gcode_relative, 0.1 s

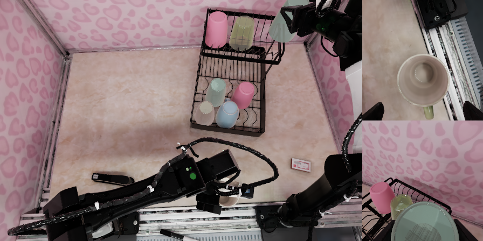R 535 -280 408, 87 35 -34, 37 -93 1, 66. L 85 -65 145, -13 -44 -89, -96 27 0, 90. Camera 27 52 860, 38 -1 -93, -4 -100 -1

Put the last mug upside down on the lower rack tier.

T1 G91 G1 X11.9 Y4.0 Z-2.8 A0.0 B0.0 C0.0 S24.8
T2 G91 G1 X-0.3 Y-2.9 Z-6.8 A0.0 B-0.1 C0.3 S90.3
